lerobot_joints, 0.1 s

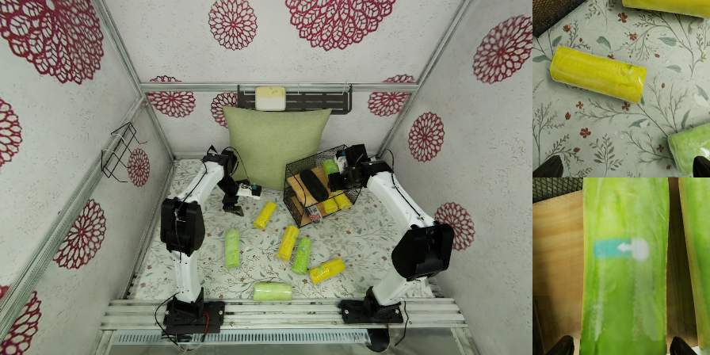R joints 10 99 90 -55 -1 2, 416 -231 198, 47 9 -88, 15 -99 -2, 68. L joints -13 117 104 -78 26 90, 359 145 142, -11 -42 -90, -97 24 1, 92. Camera -115 61 898, 63 -1 -78, -1 -100 0
{"right_j1.pos": 9.7, "right_j2.pos": 98.7, "right_j3.pos": 90.0, "right_j4.pos": -55.0, "right_j5.pos": -1.2, "right_j6.pos": 1.8, "right_grip.pos": 73, "left_j1.pos": -13.2, "left_j2.pos": 116.7, "left_j3.pos": 103.6, "left_j4.pos": -78.0, "left_j5.pos": 25.8, "left_j6.pos": 90.3, "left_grip.pos": 98}

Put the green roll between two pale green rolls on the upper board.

{"right_j1.pos": 9.4, "right_j2.pos": 96.8, "right_j3.pos": 94.6, "right_j4.pos": -62.2, "right_j5.pos": -1.6, "right_j6.pos": 1.6, "right_grip.pos": 73, "left_j1.pos": -13.2, "left_j2.pos": 116.7, "left_j3.pos": 103.6, "left_j4.pos": -78.0, "left_j5.pos": 25.8, "left_j6.pos": 90.3, "left_grip.pos": 99}
